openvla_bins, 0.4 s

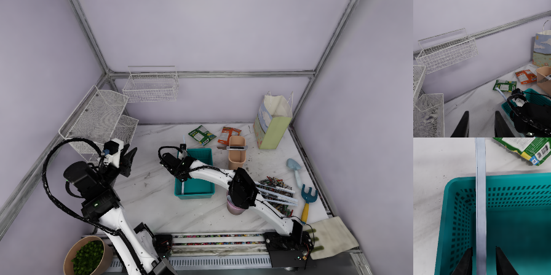R -123 142 935, -5 -7 100, 100 -1 5, 26. L -279 41 624, 35 -67 66, 90 42 -6, 24. Camera 877, 0 -65 -76

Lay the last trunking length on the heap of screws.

128 128 128 128 128 128 75 128 128 128 128 128 128 67
